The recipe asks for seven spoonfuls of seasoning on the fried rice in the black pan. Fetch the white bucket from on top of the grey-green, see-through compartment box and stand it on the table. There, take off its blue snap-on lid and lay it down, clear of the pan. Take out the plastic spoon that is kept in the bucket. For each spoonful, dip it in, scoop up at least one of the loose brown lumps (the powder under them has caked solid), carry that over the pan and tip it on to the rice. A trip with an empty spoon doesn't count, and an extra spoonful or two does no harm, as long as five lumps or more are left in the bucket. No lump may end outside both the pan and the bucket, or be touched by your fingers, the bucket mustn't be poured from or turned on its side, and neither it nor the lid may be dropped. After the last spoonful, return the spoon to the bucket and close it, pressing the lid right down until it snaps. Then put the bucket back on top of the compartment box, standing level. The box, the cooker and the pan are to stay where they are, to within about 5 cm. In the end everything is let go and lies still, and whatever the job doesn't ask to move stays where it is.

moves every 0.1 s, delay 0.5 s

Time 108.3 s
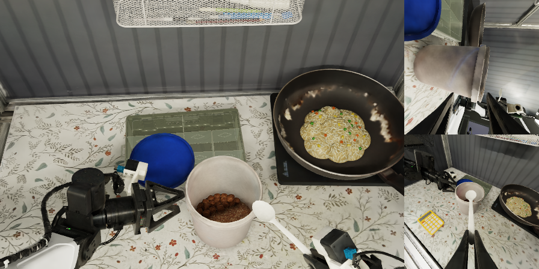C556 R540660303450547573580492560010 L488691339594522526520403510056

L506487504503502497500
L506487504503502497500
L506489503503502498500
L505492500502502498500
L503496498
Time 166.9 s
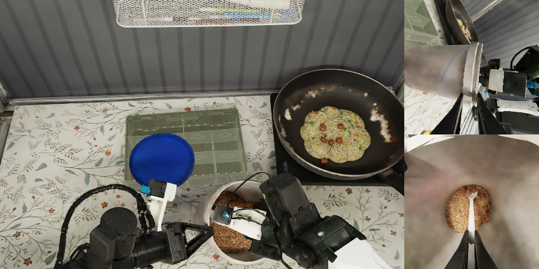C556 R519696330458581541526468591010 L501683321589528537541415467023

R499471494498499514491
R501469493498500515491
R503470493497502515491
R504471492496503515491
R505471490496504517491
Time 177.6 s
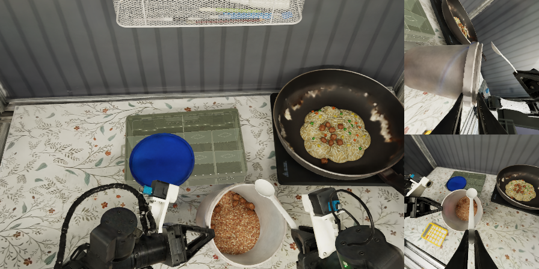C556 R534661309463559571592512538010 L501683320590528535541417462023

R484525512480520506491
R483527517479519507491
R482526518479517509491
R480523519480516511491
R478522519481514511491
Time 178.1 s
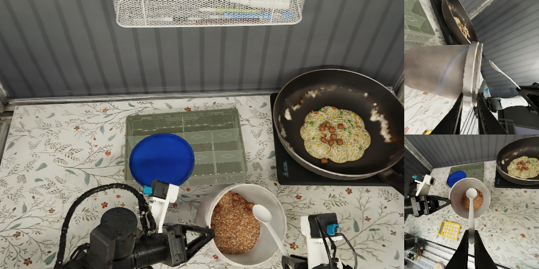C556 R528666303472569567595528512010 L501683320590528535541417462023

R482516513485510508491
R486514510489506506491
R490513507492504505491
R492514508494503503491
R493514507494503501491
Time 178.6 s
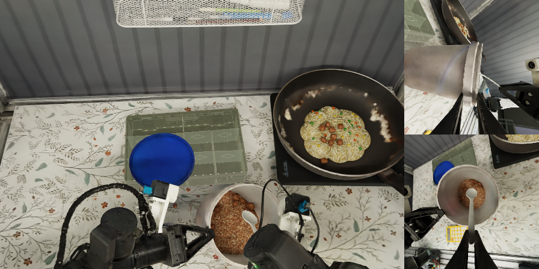C556 R521676311478581554592535484010 L501683320590528535541417462023

R495515505495501500491
R498514503497501499491
R499512503
R501516502497500497491
R502519501496500496491
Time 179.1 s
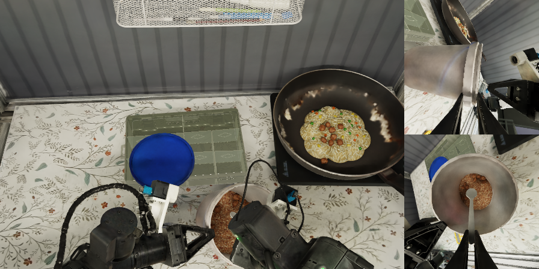C556 R516682315475584547588540474010 L501683320590528535541417462023

R502521501496500495491
R503519499496500495491
R504515498497500495491
R505513497497500496491
R506512497497499496491
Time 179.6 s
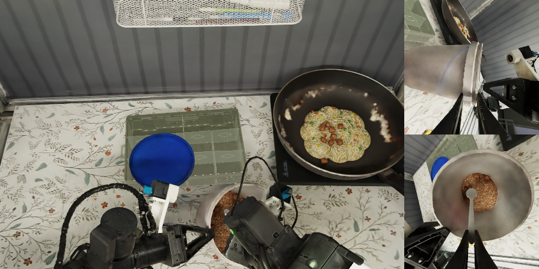C556 R514683317473584548586543474010 L501683320590528535541417462023

R506512497497499495491
R506511497497499495491
R506510497497500496491
R506509497497500496491
R505507497498499496491
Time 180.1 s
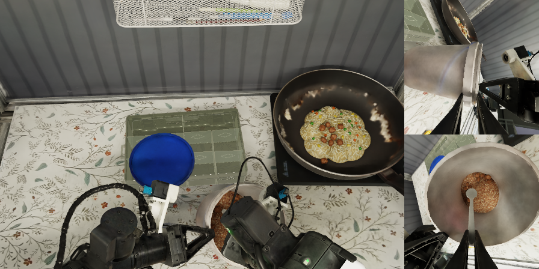C556 R513685318473584548586543473010 L501683320590528535541417462023

R503504497498499497491
R502502498
hold
hold
hold
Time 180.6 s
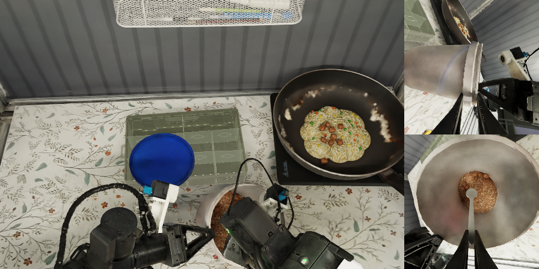C556 R515687317476585546587540472010 L501683320590528535541417462023

R499498501
R499498501
R499498501
R499498501
R499498501
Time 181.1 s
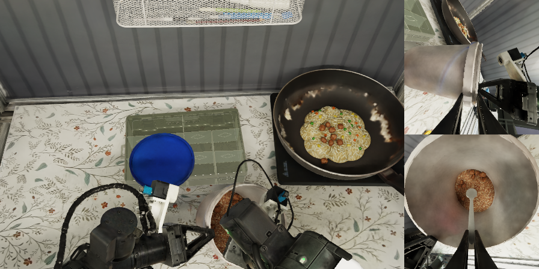C556 R515688317477586545588538472010 L501683320590528535541417462023

R499498501
R499501502
R498504504
R497509506
R496513507500501500491
R497515509501501500491
R499515509
R502513511503501499491
R503510512504501499491
R504510511505502498491
R505510511506502498491
R505510511506503497491
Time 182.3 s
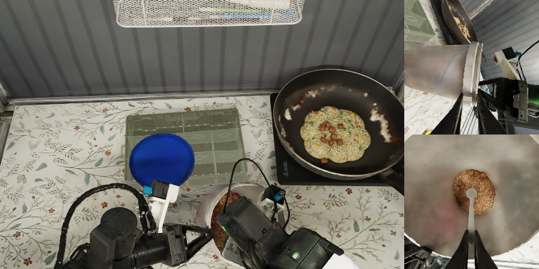C556 R515692319478587545588537471010 L501683320590528535541417462023

R505510512507503497491
R506509512507503497491
R506509513507504497491
R505509512507504498491
R504510512506503498491
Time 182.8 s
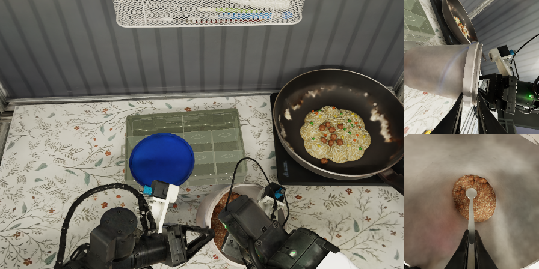C556 R515694323480584550588537472010 L501683320590528535541417462023

R503510510505503498491
R502512511505503498491
R503511509504503498491
R503511507503502498491
R504509505503502498491
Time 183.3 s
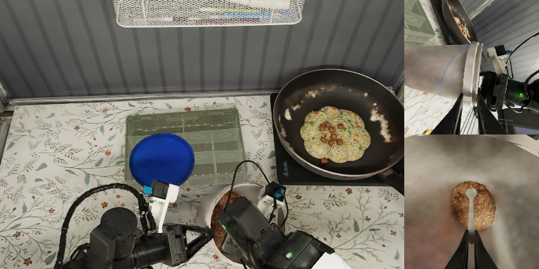C556 R516696326482582554589537472010 L501683320589528535541416463023

R505507503503502497491
R506504502504503497491
R508500502505503497491
R509496500505504496491
R510492499506504495491
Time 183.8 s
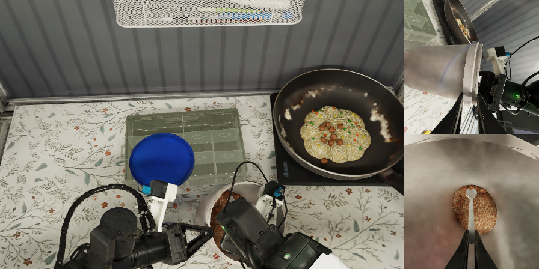C556 R516696328483580557588538473010 L501683321589528536541416465023

R510487496508503492491
R511482495509503490491
R511477493510502489491
R511472493510502489491
R510468494511501489491
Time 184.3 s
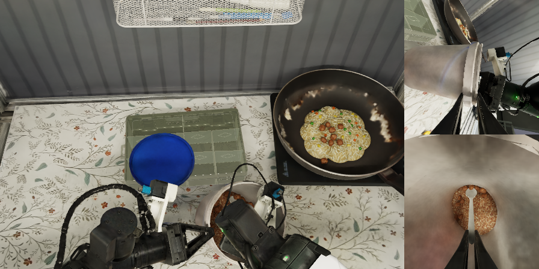C556 R516697327484580559589537473010 L501683321589528536541416464023

R509467493511501489491
R508469490512499488491
R508470488513498487491
R510470485514495488491
R512470484515493489491
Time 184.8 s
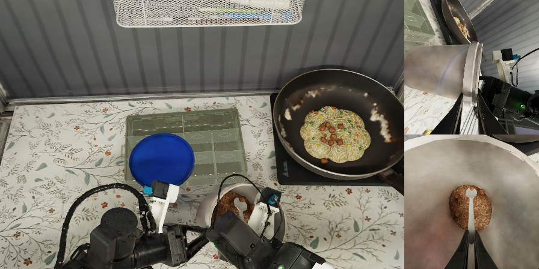C556 R517692324494577564594526477010 L501683320589528535541417462023

R515473483516488491491
R518481482515485492491
R514488488512488494491
R508486492512488496491
R504486493511488497491
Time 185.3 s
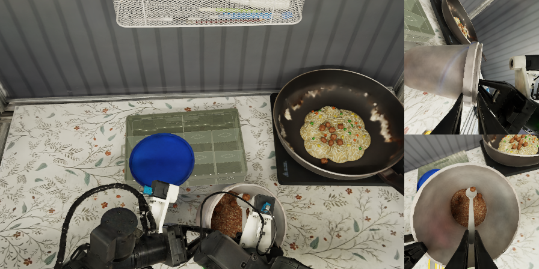C556 R518684318497568573598516489010 L501683320589528535541417462023

R504489492511487498491
R503489494509490499491
R501489495508491500491
R499490495507490500491
R500492494507489501491
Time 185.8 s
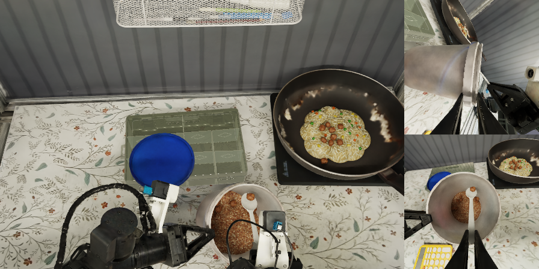C556 R523681313490561579599509506010 L501683320589528535541417462023

R500492493507488501491
R499492494506490502491
R497493497505493502491
R496495499503496503491
R496497500502498503491
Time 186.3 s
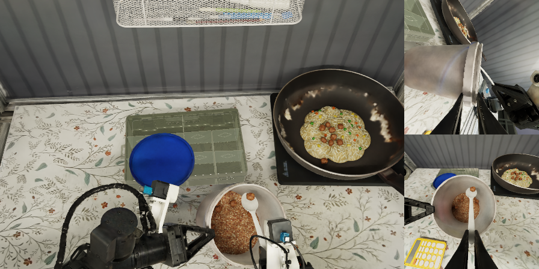C556 R526678310481555582598504520010 L501683320589528535541417462023

R497497500502499504491
R497497500502499504491
R497497500502499504491
R498497500502499504491
R498497500501500503491
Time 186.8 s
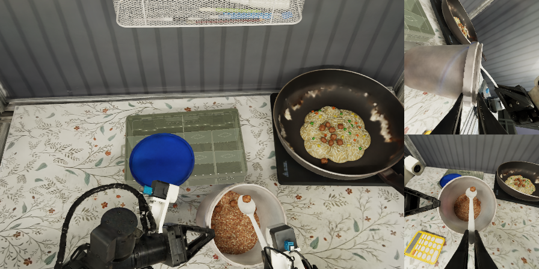C556 R526677309476552582596502527010 L501683320589528535541417462023

R499498500
hold
hold
hold
R503498497502497500491
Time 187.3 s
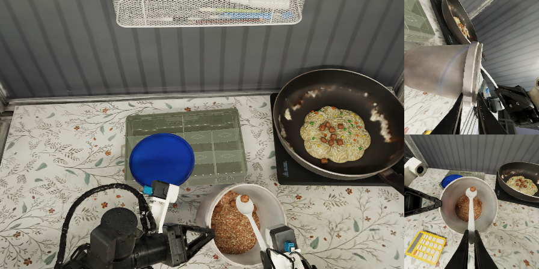C556 R525677309474550582596504528010 L501683320589528535541417462023

R507496494505494501491
R513493490508489501491
R517491488510485501491
R518489490512482500491
R516490491513480499491
R513493503511484498491
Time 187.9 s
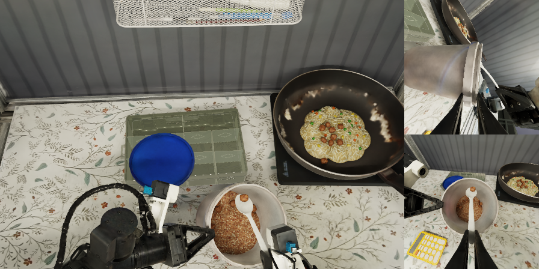C556 R527676308470548583595505531010 L501683320589528535541417462023

R510496512509488497491
R505499521506493497491
R502500524504495498491
R501499528504497500491
R503499531504500501491
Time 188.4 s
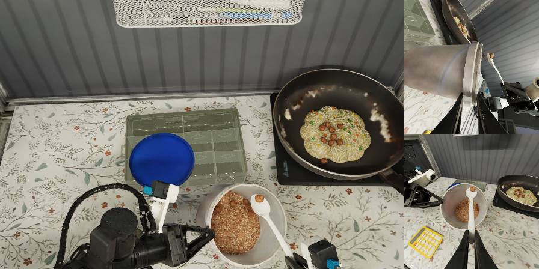C556 R539672307459534585591504542010 L501683320589528535541417462023

R507500533504502501491
R508499535504503501491
R511500538504504501491
R512501539505505501491
R512500540505505501491
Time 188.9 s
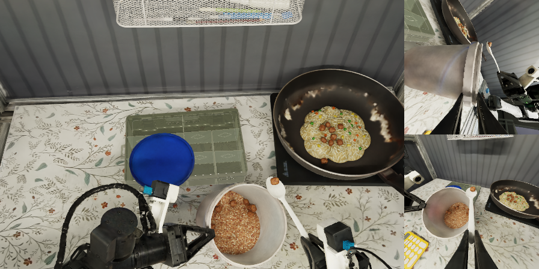C556 R544674317463534586592501539010 L501683320589528535541417462023

R512499540506506501491
R513497541507506501491
R514494543507507501491
R515490545507507501491
R516486547508508500491
